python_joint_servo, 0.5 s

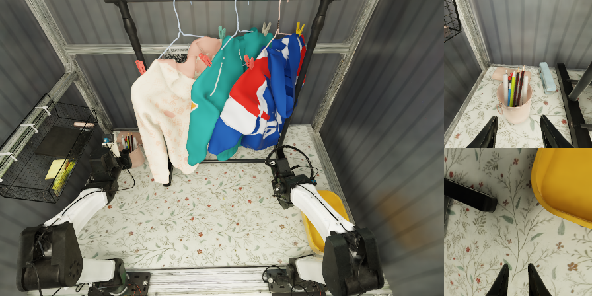R joints 10 75 49 -45 17 80, 277 -302 98, 35 -23 -91, -90 -34 -27, 22. L joints 4 79 45 15 -5 0, 433 352 206, 93 15 -34, 15 -99 -3, 44. Camera -125 -58 889, 64 0 -77, -2 -100 -1
right.servo_j([0.172, 1.307, 0.849, -0.785, 0.305, 1.398])
right.gripper.move(0.022)
left.servo_j([0.069, 1.382, 0.779, 0.255, -0.081, -0.003])
left.gripper.move(0.044)

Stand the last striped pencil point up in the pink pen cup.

left.servo_j([0.071, 1.352, 0.776, 0.207, -0.071, -0.024])
left.gripper.move(0.045)
